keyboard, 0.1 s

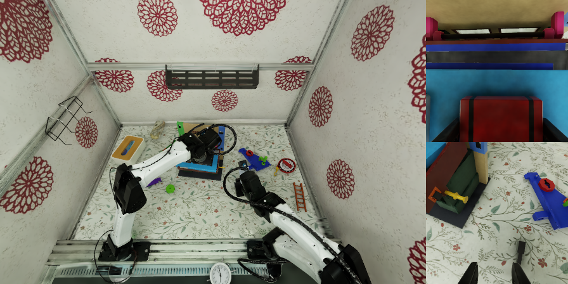R 127 745 396, -16 63 76, 97 -5 24, 29. L -61 708 485, -2 90 44, 99 8 -12, 70. Camera 879, 0 77 64, 100 0 0

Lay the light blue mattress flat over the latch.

L> x41
